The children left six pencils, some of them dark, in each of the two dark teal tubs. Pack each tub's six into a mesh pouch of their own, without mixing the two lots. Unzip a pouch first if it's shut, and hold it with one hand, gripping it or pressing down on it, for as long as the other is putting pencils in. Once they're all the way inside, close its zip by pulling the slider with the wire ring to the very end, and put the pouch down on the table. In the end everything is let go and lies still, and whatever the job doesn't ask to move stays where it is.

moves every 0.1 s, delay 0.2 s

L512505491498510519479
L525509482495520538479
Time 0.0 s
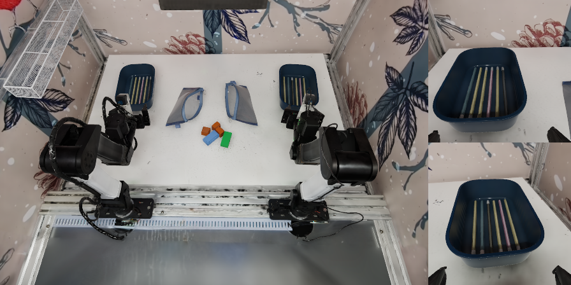C562 R579696393522529593597498477091 L416694395496520598600504504091

L535510474496528548469
L540504473499532551480
L541505475501533550480
L542510477501534549490
L542516480500535548493
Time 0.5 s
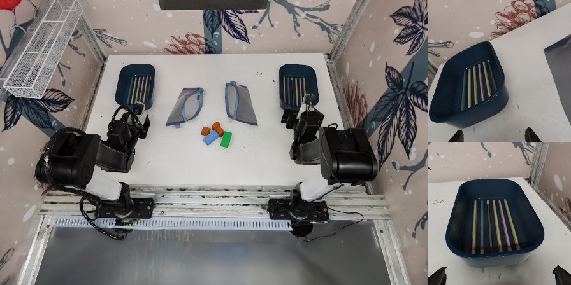C562 R579696393522529593597498477091 L423697388510524596587544480049

L541520482500535547500
L538522487500533544500
L536520492500532540500
L525516502500525531500
L517514509500519523500
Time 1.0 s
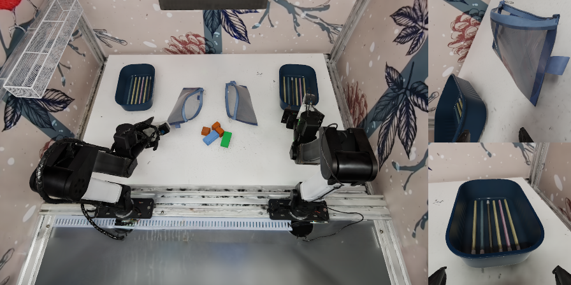C562 R579696393522529593597498477091 L437702381532536588536581454041

L509511507499512514500
L507506503500508508500
L506498502501505503500
L506496502501504501500
L505496503501503500500
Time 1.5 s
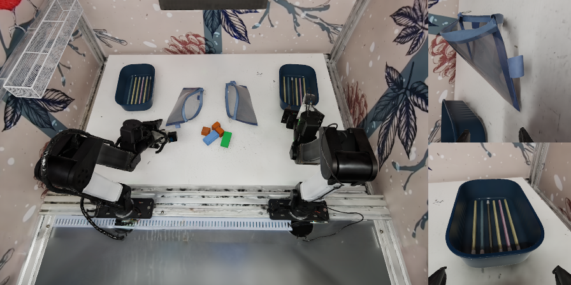C562 R579696393522529593597498477091 L441707382537545581507586449041

L505495503501503499500
L505495503
L503497501
hold
hold
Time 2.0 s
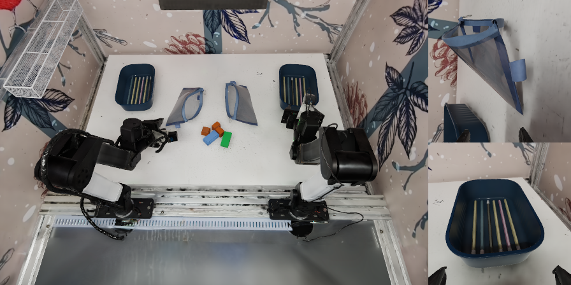C562 R579696393522529593597498477091 L442706383539545581505586449041

hold
hold
hold
L506505510502499500500
L511511519503498499500
L513514524503497499500
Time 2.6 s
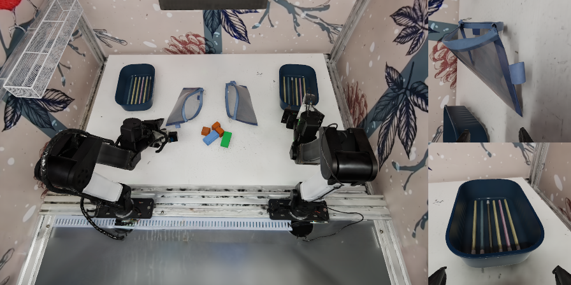C562 R579696393522529593597498477091 L443707383540545580505586449041

L509507527504496499500
L506498527506496498500
L505499526505496498500
L502502516503496499500
L500501508502497499500
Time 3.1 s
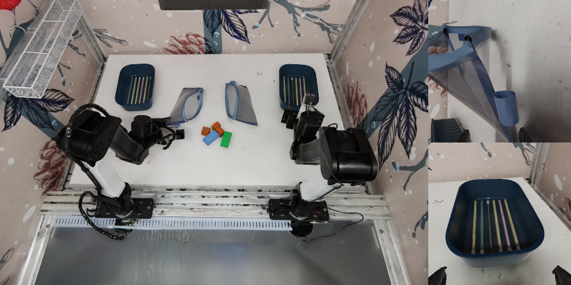C562 R579696393522529593597498477091 L448714390540547578504585447041

L497497504503497499500
L497497504503497499500
L497498503502497499500
L497499503501497499500
L497500502501497499500
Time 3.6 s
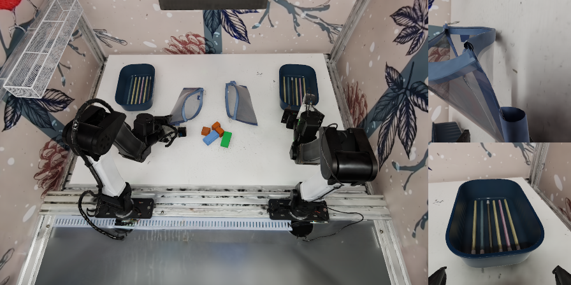C562 R579696393522529593597498477091 L449714392540546579504585448041

L498500501
hold
hold
hold
L500501498
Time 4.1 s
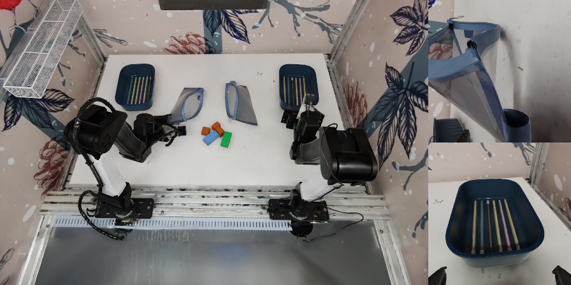C562 R579696393522529593597498477091 L448714393538544581506586450041

L500502498
L500502498
L500502498
L500502498
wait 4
R494521501477496504460 L501493502503500499484
R487542502454492509460 L502486503507500497483
R484530519446490512460 L502484503507500496467
R484519526445490514478 L502485502507500496475
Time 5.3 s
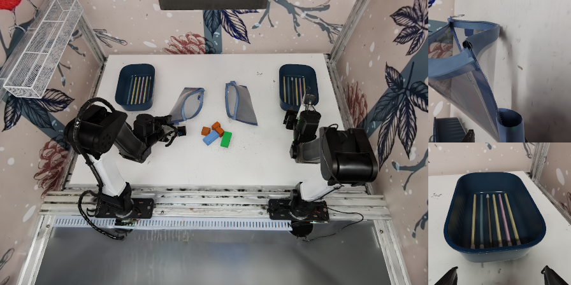C562 R579699394521537590598497479062 L448714393538544581507586450029

R483520524442491516484 L500487501504498495482
R482523518438492518494 L498484502504497493484
R485514535448494517486 L499473500506493488484
R488502554459496516488 L500462498508490483484
R491507546472497513489 L513452493509489477490
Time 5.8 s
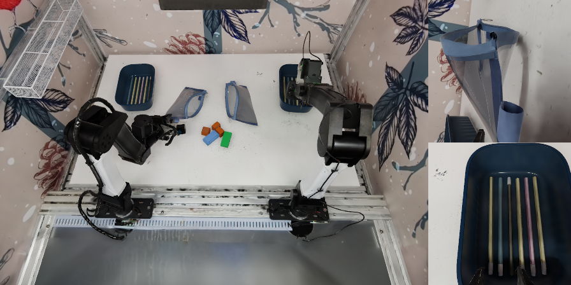C562 R576696417504578562599503490024 L449710393539536585513589456017

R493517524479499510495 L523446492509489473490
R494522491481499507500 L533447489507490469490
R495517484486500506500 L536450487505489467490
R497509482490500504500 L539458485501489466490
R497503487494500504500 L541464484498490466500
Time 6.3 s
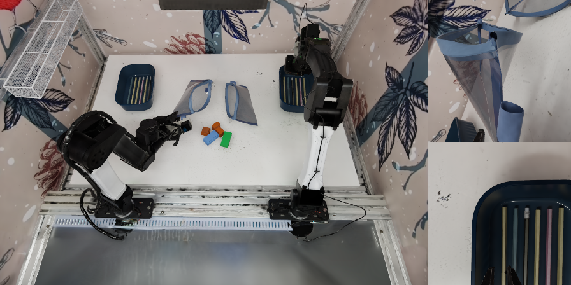C562 R575698439493590542599512491010 L460697387542522588538584461008

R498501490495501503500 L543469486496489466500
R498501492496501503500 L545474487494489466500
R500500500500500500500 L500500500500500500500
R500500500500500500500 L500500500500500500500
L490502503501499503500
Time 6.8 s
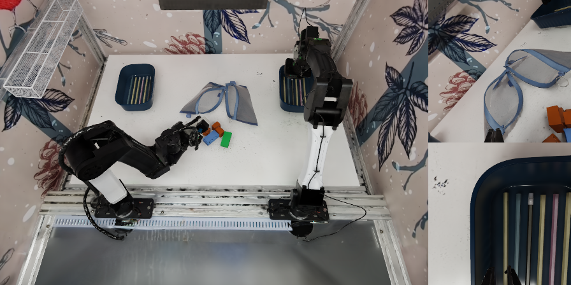C562 R574700436491593537599514490010 L482687376547510588565563458000

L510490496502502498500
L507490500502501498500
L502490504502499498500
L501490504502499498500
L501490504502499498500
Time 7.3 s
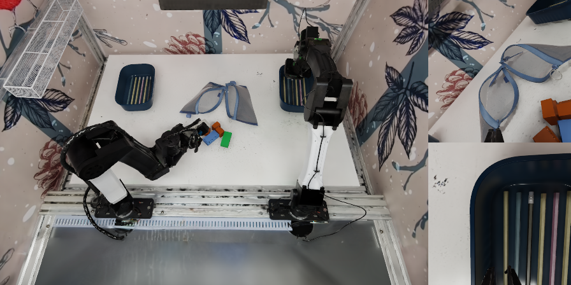C562 R574700436491593537599514490010 L480690375547513587563565457000

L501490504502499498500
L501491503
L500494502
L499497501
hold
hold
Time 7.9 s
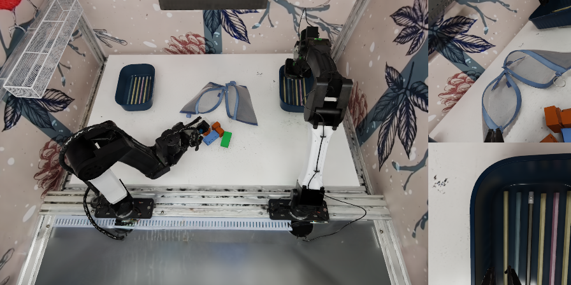C562 R574700436491593537599514490010 L481687376547510588564564458000

hold
L492510502506512519524
L486520503511525538524
L466532515512528548532
L456543520511528551516
L459549527507527544509
L467551531504526538500
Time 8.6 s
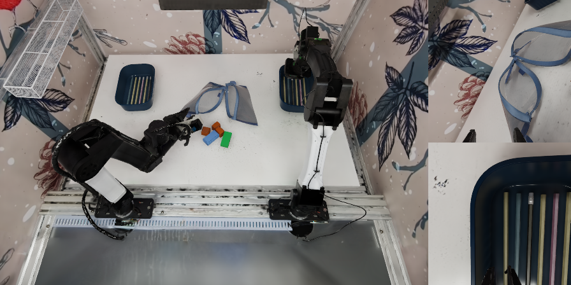C562 R574700436491592537599514490010 L469689385551515585539584462035

L489546526501525527500
L503539519500523518500
L512530503498519511500
L513522493497514506500
L508515490497509503500
